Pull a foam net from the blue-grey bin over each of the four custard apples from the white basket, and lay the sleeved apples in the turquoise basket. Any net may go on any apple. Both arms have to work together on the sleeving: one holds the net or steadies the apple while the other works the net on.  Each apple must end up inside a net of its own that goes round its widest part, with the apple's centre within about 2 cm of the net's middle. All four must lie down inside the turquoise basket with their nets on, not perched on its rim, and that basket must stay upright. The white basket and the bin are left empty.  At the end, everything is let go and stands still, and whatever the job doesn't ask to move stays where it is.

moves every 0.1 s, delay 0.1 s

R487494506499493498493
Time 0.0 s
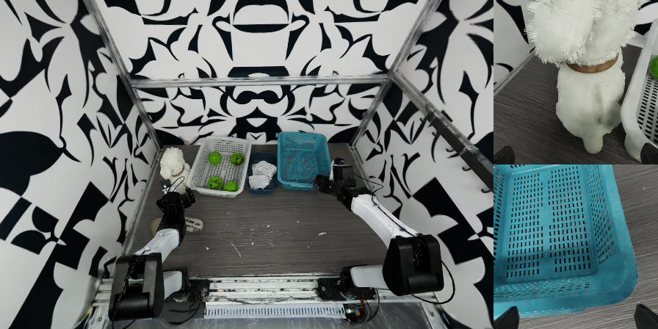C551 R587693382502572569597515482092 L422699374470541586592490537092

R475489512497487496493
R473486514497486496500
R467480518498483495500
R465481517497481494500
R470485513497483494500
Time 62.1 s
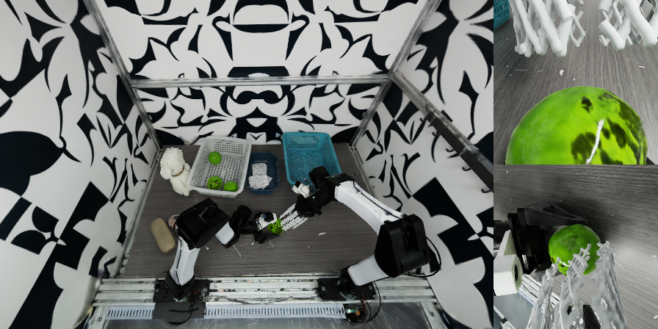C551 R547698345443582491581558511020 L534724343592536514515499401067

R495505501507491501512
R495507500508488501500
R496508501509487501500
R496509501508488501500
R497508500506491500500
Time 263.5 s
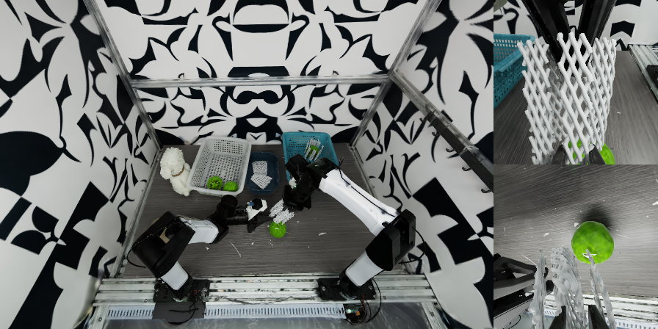C551 R538682345469595495593529479020 L526694343597521513514499401014

R497489499
R497495498
R497500498
R497501499
R497500499
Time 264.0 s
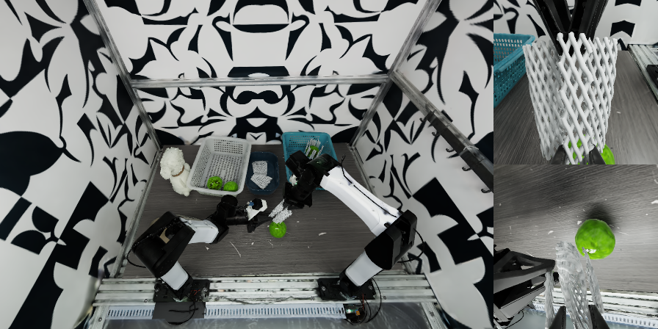C551 R538680345469595495593529479020 L526694342597521513514499401014

R497500499
R497500499
R497500499
R497500499
R498500499
R498500499
R498500499
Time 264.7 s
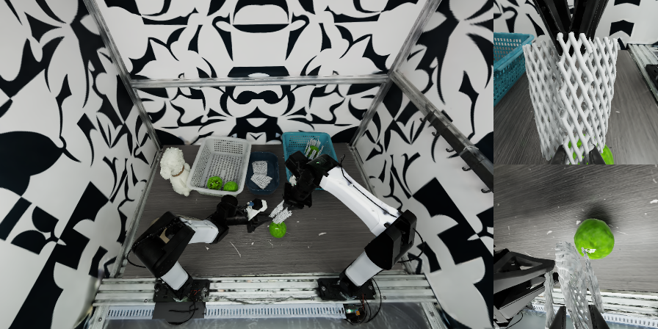C551 R537680344470595495594528479020 L526694342597521513513498401014

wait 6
R498499500502493501500
R498498500504487501500
R498497500506481501500
R498497500507477502500
R499497499507476502500
R499497499507476501500
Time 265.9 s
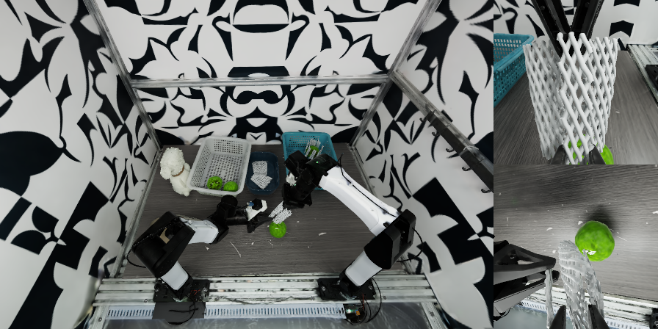C551 R537680345470595495595530497020 L526694342597521513513499401014

R499498499505483501500
R500498499503489501500
R501498499502494501500
R501498499501496501500
R501498499
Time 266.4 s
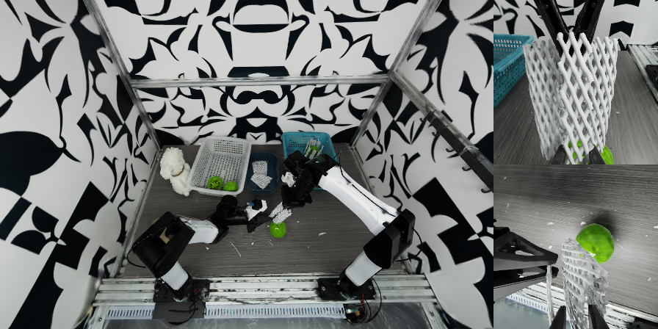C551 R536679345470595495595531511020 L526694342597520513513499401014

R501498499
R501498499
hold
hold
hold
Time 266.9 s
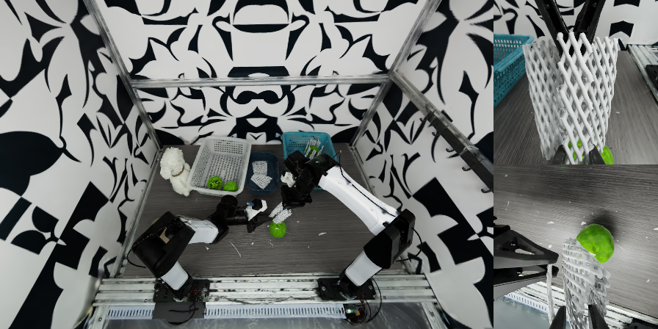C551 R536679345470595495594531513020 L526694342597520513513499401014

hold
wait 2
R502497500
R503495501
R504495501
R505494502
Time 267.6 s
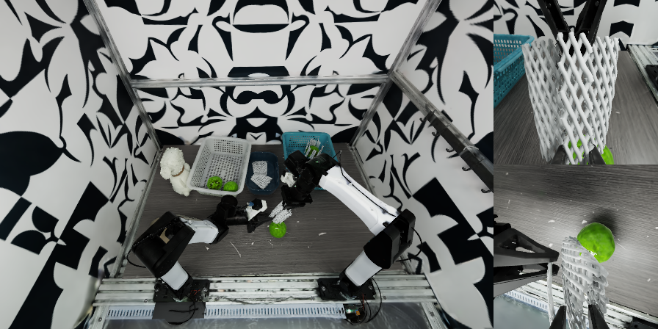C551 R537679344469595493594532513020 L526694342597520513513499401014

R505495503
R505496504
R504496504
R504497504
R504497504503501499500
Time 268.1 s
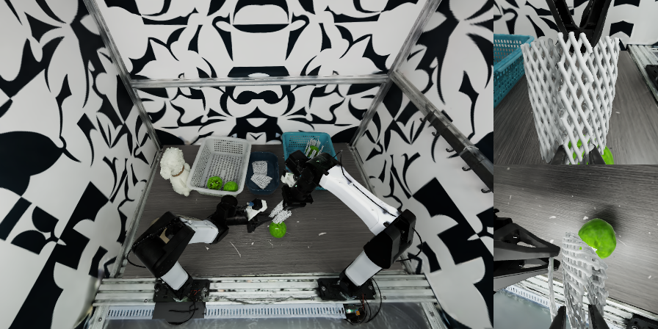C551 R537678343468595492594532514020 L526694342597520513513499401014

R504497505503501499500
R504497504503501499500
R504497504502501499500
R503499503
R503500503
R503502502
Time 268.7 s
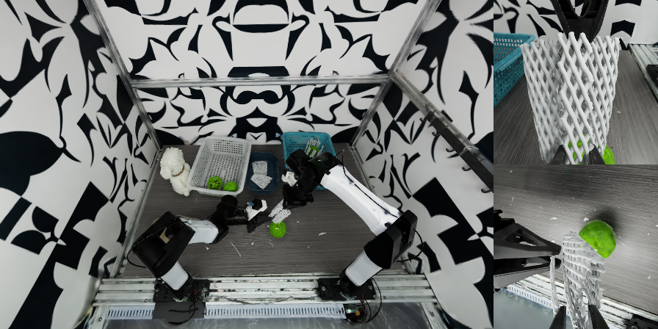C551 R537677344468594493593533514020 L526695342597521513514499401014

R502502502
R502502502
R502502501 L500498500
R501501501 L500498500
R503502501500501499480 L500498500
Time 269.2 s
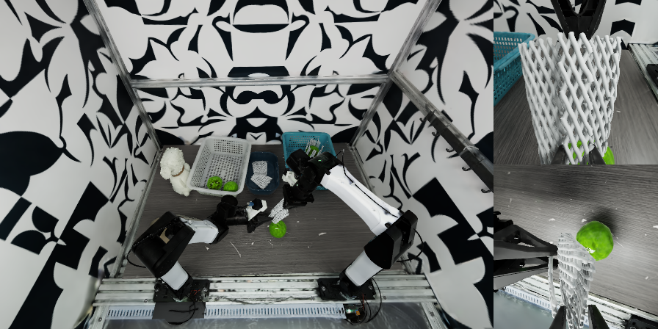C551 R538677344469595494594532514013 L526695342597521513514498401014

R504503501500500499480 L500498500
R504502501500500499494 L500498500
R502502499 L500498500
R501502498
R501502498
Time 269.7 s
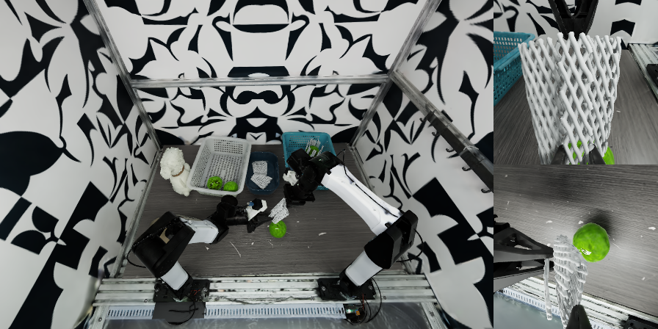C551 R539678345470595495594531514000 L526695342597521513514498401014

R501502498
R500502498 L500498499
R500502498
R500503498
R500503498
R500502498
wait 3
R500499500499502500500
R501497500499504500500
R499496500498506500500
R498495499497507500500
R496495500497507500500
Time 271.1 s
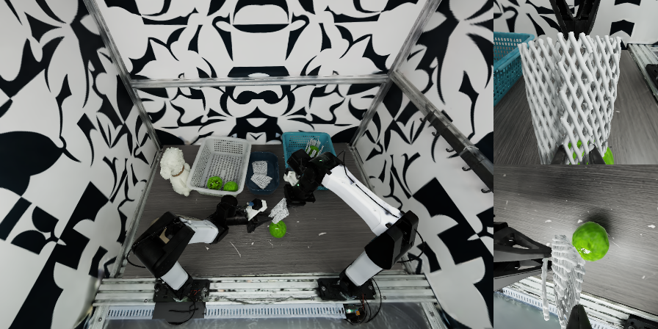C551 R539678344470595495595531510000 L526694342597521513514498401014

R496495501498507500500
R496496502499505501500
R496497501499504501500
R496497501
R496497501
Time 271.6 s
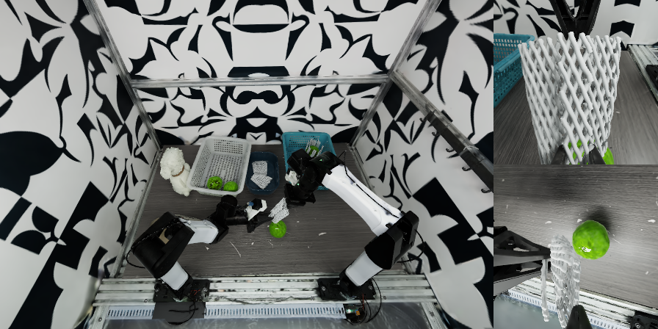C551 R539677344470595495595531506000 L526694342597521513514499401014

R496497501
R496497501
R496497501
R497499500 L500502500
L500503500
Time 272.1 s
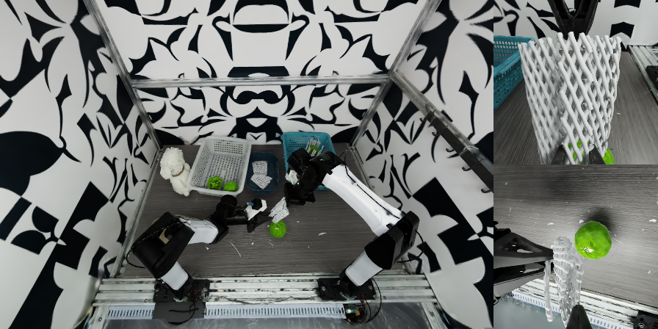C551 R538676345469595496595531504000 L526693342597520513514499401014

R499502500 L500503500
R499502500 L500503500
R500502500 L500503500
L500503500
L500503500
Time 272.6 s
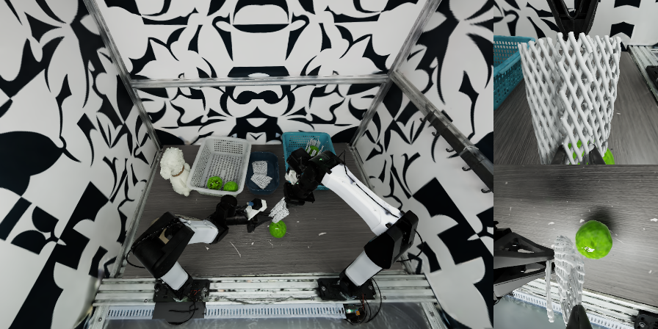C551 R538676345469595495595531504001 L526693342597520513514499401014

L500503500
R500500500500499500514 L500503500
R500501500500499500509 L500503500
R500501500500499499506 L500502500
L500502500
L500502500
hold
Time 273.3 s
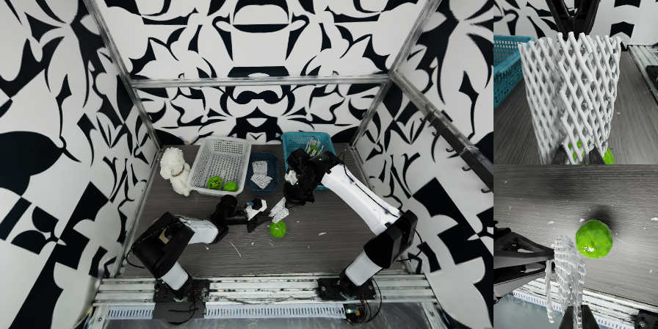C551 R538677344469595494595531504009 L526694342597520513514499401014

hold
R501498501
R501497501
R501498501
hold
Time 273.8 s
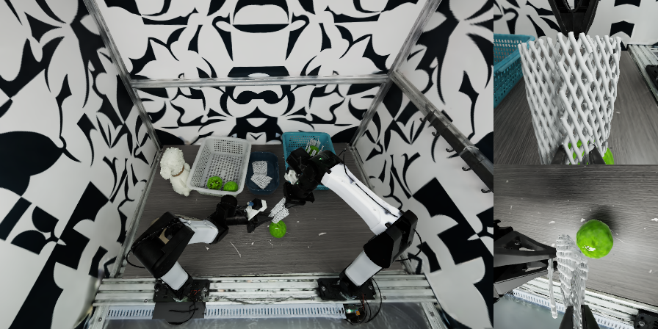C551 R538676345469595495595531505009 L526694342597521513514499401014

R502501500
R502501500
hold
hold
hold
hold
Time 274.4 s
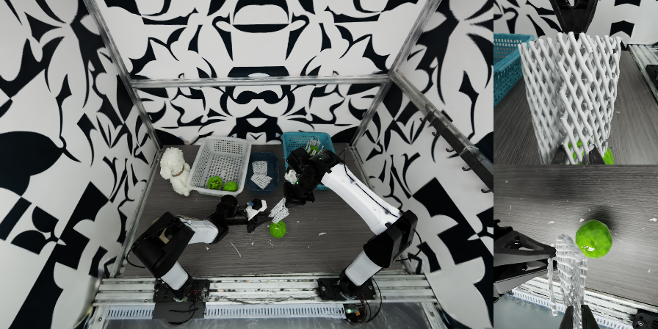C551 R538676345470595495595531505009 L526694342597521513514499401014

R499500500500501500491
R498500500500501500491
R498500500
R498500500
hold
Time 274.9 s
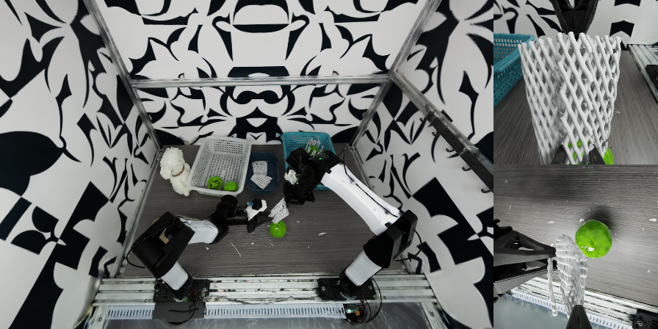C551 R538676344470595495595530505000 L526694342597521513514499401014

hold
hold
hold
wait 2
R499501501
R498503501
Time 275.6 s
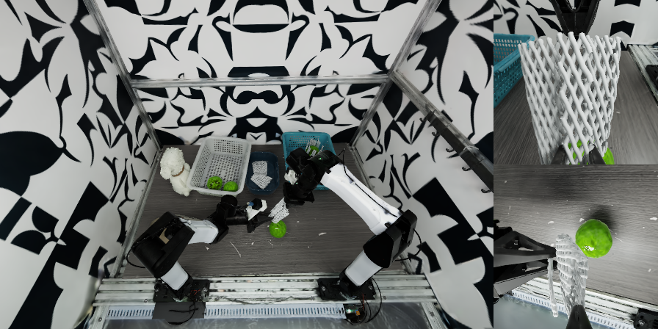C551 R538676344470595495595530504000 L526694342597521513514499401014

R497505501
R498507500
R499509500
R501512499
R501512498499500502500
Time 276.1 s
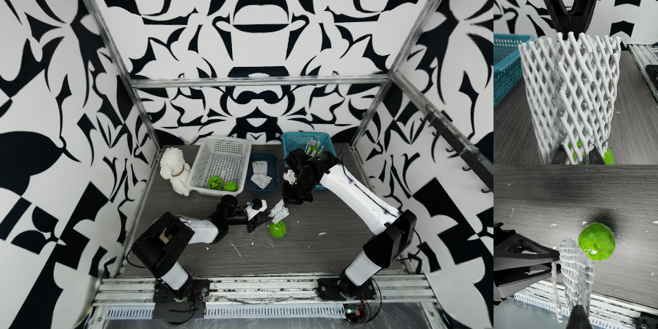C551 R537677345469595496595531505000 L526694342597521513514499401014

R500513498498499504500
R500508498499499504500
R500501498500499504500
R501498497500499504500
R502498497500499503500
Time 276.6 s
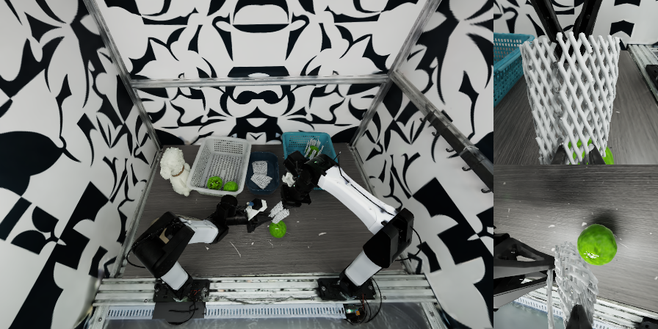C551 R536680345468595494595532504000 L526694342597521513514498401014

R502499496
R502498496
R502498496
R502498497
R501499498
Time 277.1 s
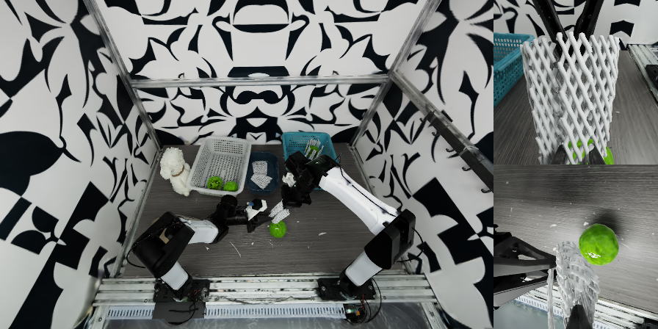C551 R536680345466594494594534505000 L526694342597521513514498401014

hold
hold
hold
hold
R501503500498504501500
R500506500496508503500
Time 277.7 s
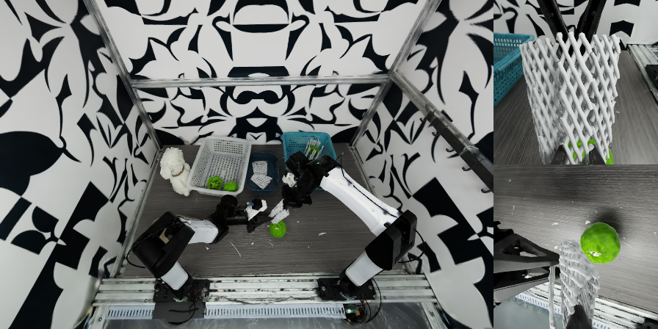C551 R536680344466594494594535505000 L526694342597521513514498401014

R498509500495510505500
R495509502495511506500
R492509503497511506500
R492509504497510505500
R493507504499507504500
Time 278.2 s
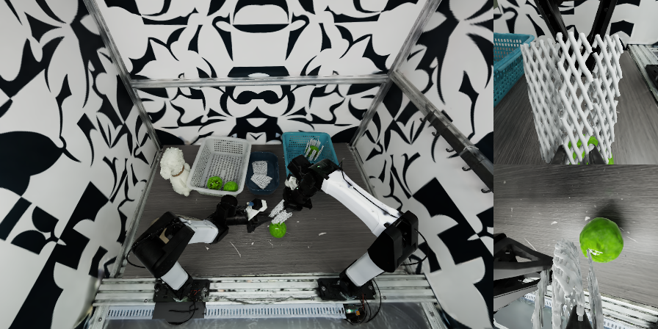C551 R536685343461592491592538493000 L526694342597521513514498401014

R493506505499506503500
R494506505500505502500
R494507504500505502500
R495506504500504501500
R495506503
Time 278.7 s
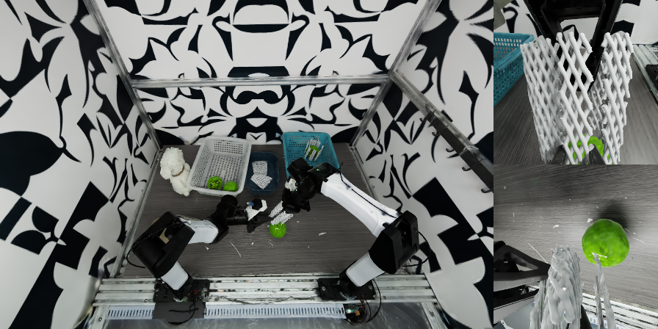C551 R535688343459591492591540488000 L526694342597521513514498401014

R495506503
R496506503
R497504503
R497502503
R497502503
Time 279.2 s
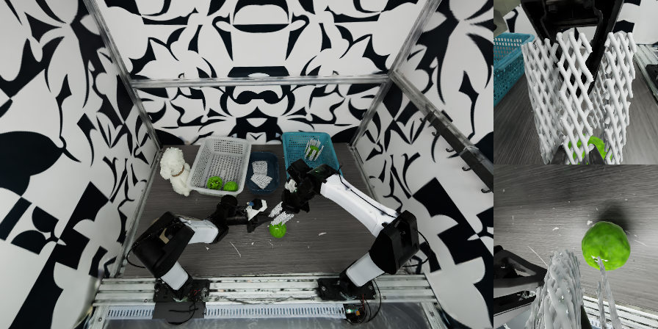C551 R535689343458591492591540488000 L526694342597521513514498401014

R497501503
R497502502
R497502502
R498502502
R499501502
R499501501
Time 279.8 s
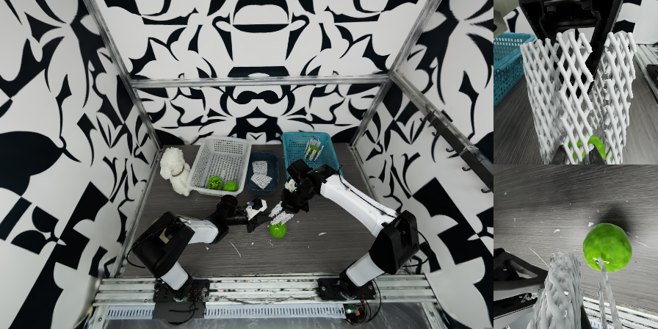C551 R535689344458590493590541486000 L526694343597521513514498401014

hold
L500499499501500500514
L500499499501500500508
hold
hold
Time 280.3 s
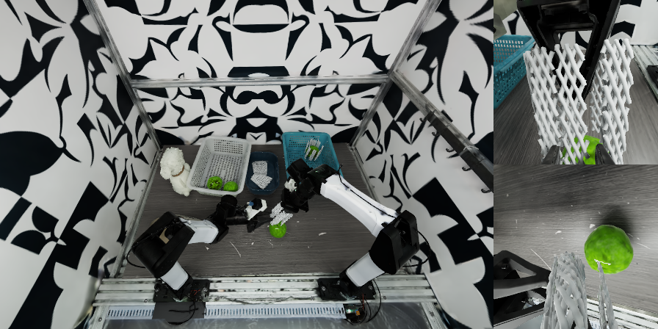C551 R534689345457590494590542486000 L526694343597520514514499401022

R500501499 L500502499
R500502498 L500502499
R501501499 L500502499
L494501498
L489500498
L481499496
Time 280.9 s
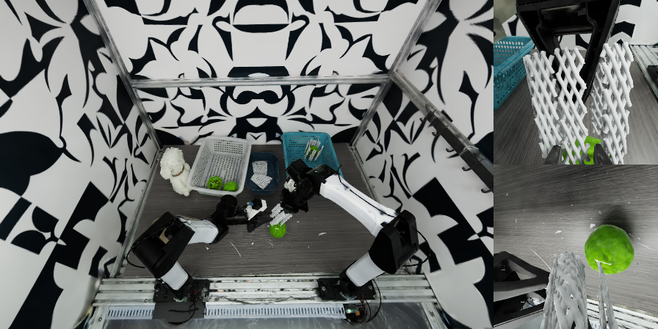C551 R534689344458590493590541486000 L526693343597520514514501401022

L474501494
R508502499502497503500 L468511490496501503500
R515504499503493505500 L465518486496502504500
R520506498505490508500 L475535484495503507500
R520500500507489511500 L487546484494504509500
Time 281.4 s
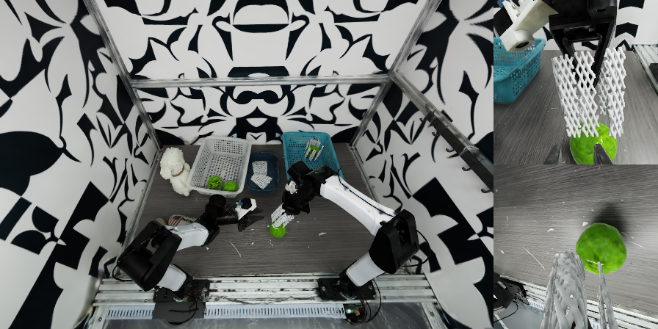C551 R540693343458590490590541489000 L514694342596521517517503401022

R511494500508490511500 L496541486495504508500
R508493500508489511500 L500541489495503507500
R507494500508489511500 L501537491496502506500
R509495500507490511500 L502536493497501506500
R506494500507492509500 L502528493498501505500
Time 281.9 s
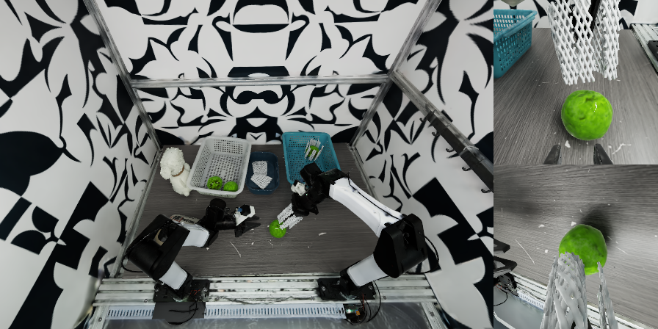C551 R545695343452587490588548498000 L514706341595529514515499401022

R503493499506492509500 L502523495499500504500
R503493499506493508500 L502520496499500504500
R504494499505494508500 L502521496498500504500
R503494499505494508500 L502520496498500504500
R502493498505495508500 L501518497499499503500
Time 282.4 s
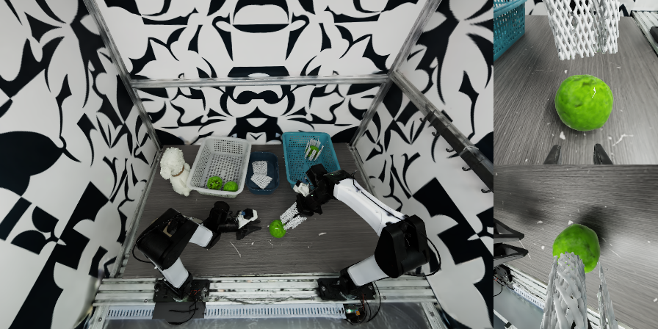C551 R548695344449585489585552505000 L515711340594532513514500401022

R502493498505495507500 L502517497499499503500
R502493499505495507500 L502516497499499503500
R502493499505496506500 L501515497498500503500
R500493499504497506500 L500512497
R499492498503498505500 L499510497
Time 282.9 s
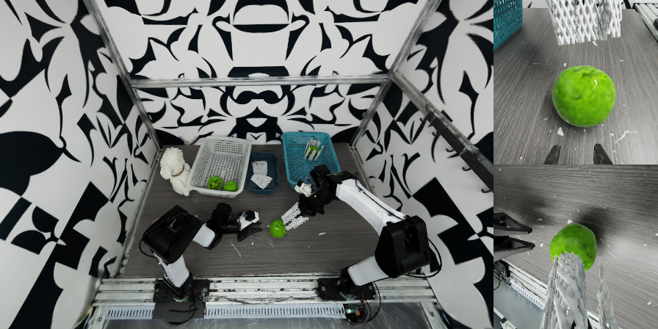C551 R549696344447584489584554509000 L516715340593534514514500401022

R498492498503498505500 L499508498
R498492499503499505500 L499508498
R498492499503499505500 L499508498
R498493499502499504500 L500507498
R498495500501499503500 L500505498
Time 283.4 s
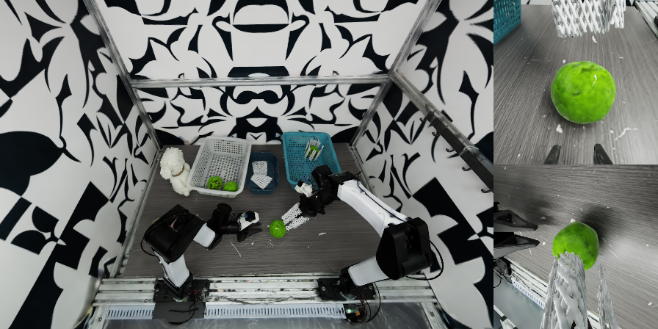C551 R549694343444582490581557511000 L516716340593535513514499401022

L500502498
hold
hold
hold
hold
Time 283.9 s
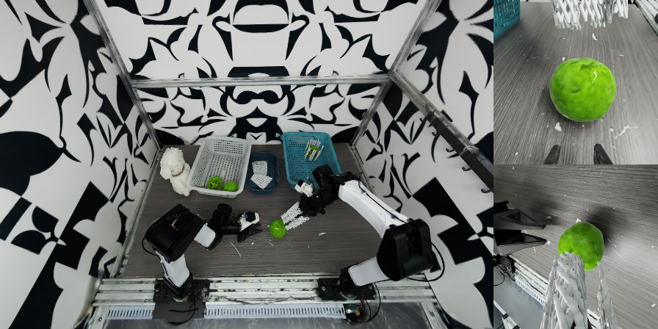C551 R549694343443581490580558512000 L516716339592536513514499401022

L499501499500500500540
L499501499500500500540
L499501499500500500540
L500501499500500500530
L500501500500500500521
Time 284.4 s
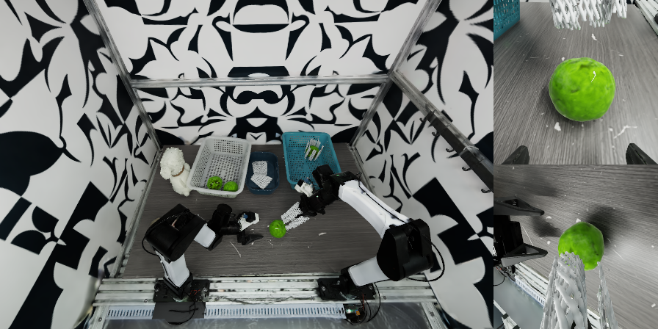C551 R549694343443581490580558512000 L516716339593535513514499401088

L500500500500500500506
hold
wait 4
R499503502496507499500
R497506503491514498500
R496509504486520498500 L511505501
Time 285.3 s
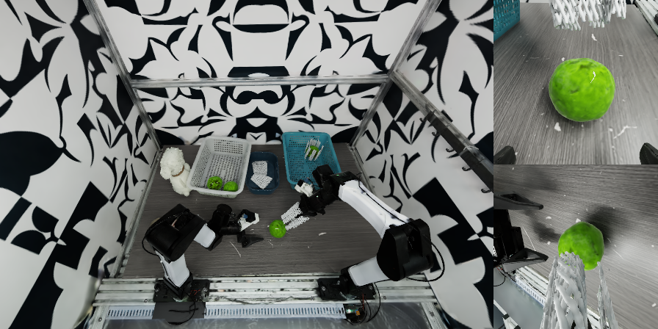C551 R548694343442581491581558507000 L516716339593535513514499401090

R495512504484523497500 L522509501
R495513504483524497500 L531510503
R495513502484522497500 L532504508
R496512500486518497500 L525496512503497497500
R497510498490511498500 L520495513502496497500
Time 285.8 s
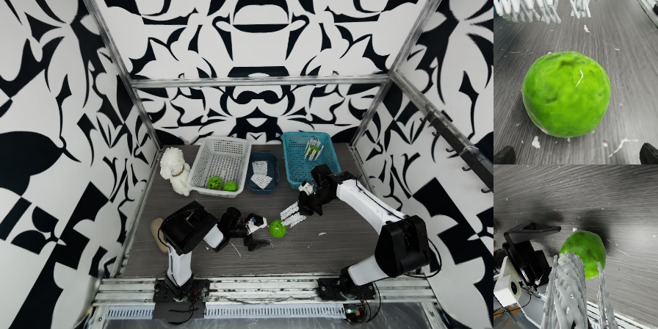C551 R547696346442581492580554474000 L525723337592538511512498401091

R498509496494506498500 L517496512502497497500
R498508496496503498500 L517497510501497497500
R498507495497502499500 L513497508501498498500
R498507495 L512496508501498498500
R499506496 L512495508501498497500
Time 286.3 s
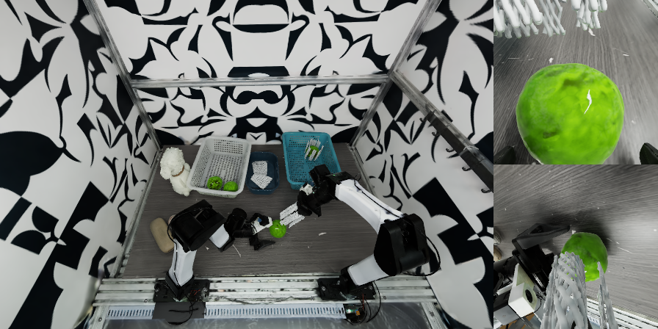C551 R547697346442581491579553468000 L529724338592538512513499401091

R500503498 L513497508
L513497507
L513496507
L510494507
L507494506
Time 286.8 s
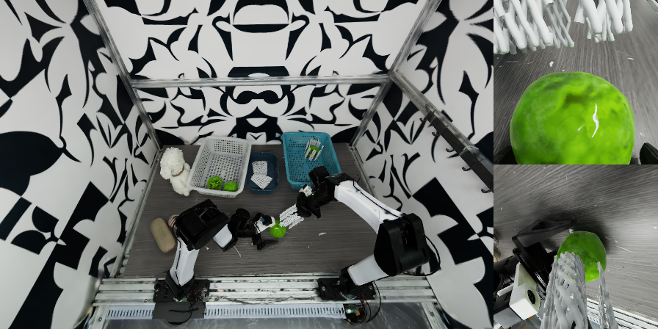C551 R547698345442581491579552467000 L532725339592537513514499401091

L505494506
L505494506
L505494505
L504495504
L502498502
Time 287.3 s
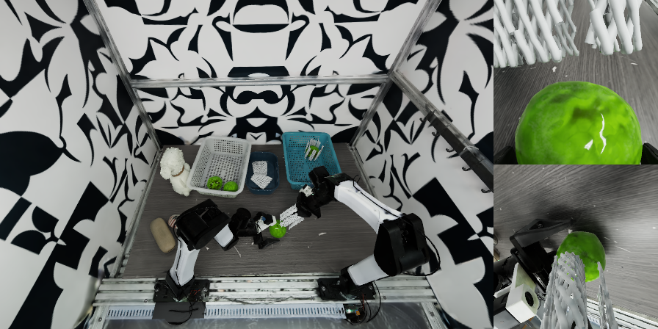C551 R547698345443581491579552467000 L533724340592536514515499401091

hold
hold
hold
hold
L500499500500501500468
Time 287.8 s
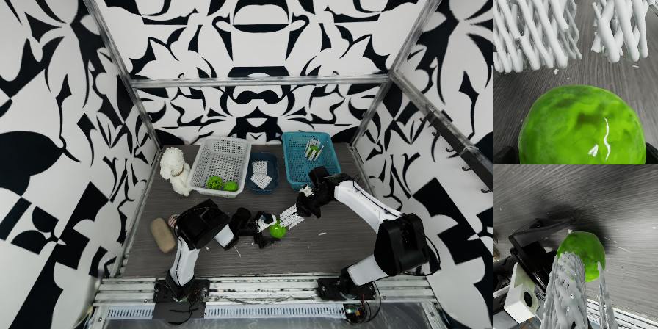C551 R547698345443581491579552467000 L533724341592535514515499401083

L500499500500501500468
L500500500500501501483
L500500499500501501489
L499500499500501501489
L499500499500501500489
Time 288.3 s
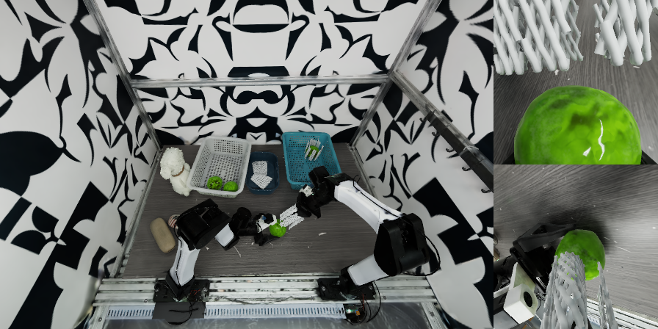C551 R547698345443581491579552467000 L534724341592536514515499401070

hold
hold
hold
hold
hold
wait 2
